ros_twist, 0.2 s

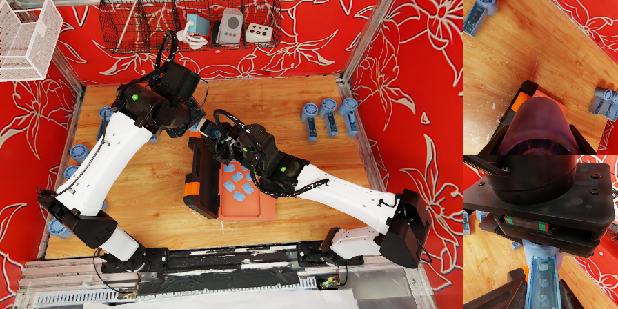R 282 57 295, 66 72 -23, 74 -55 38, 30. L 327 111 294, 52 -12 -84, 45 -80 39, 58. Camera -103 5 888, 47 -1 -88, -3 -100 0

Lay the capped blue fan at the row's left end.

right_twist: {linear: {x: 0.001, y: -0.001, z: 0.002}, angular: {x: 0.00, y: 0.00, z: 0.00}}
right_gripper: {position: 0.000}
left_twist: {linear: {x: -0.005, y: -0.005, z: -0.001}, angular: {x: 0.01, y: 0.01, z: 0.00}}
left_gripper: {position: 0.024}
